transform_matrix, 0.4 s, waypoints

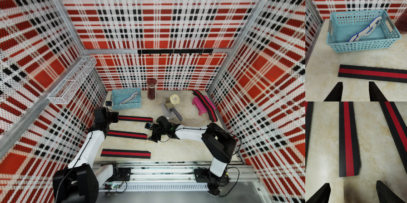R 251 86 49, 10 72 -69, 99 -17 -3, 71. L 360 349 167, 81 1 -59, 2 -100 1, 40. Camera -43 58 798, 64 1 -77, 1 -100 0
right matrix: 0.136 0.986 0.099 0.251 0.673 -0.166 0.720 0.086 0.727 -0.031 -0.686 0.049; gripper: 0.071
left matrix: 0.587 0.016 0.810 0.360 0.014 -1.000 0.010 0.349 0.810 0.006 -0.587 0.167; gripper: 0.040

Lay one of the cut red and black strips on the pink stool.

right matrix: 0.083 0.994 0.075 0.249 0.652 -0.111 0.750 0.110 0.754 -0.013 -0.657 0.049; gripper: 0.072
left matrix: 0.586 0.016 0.810 0.360 0.014 -1.000 0.010 0.349 0.810 0.006 -0.586 0.167
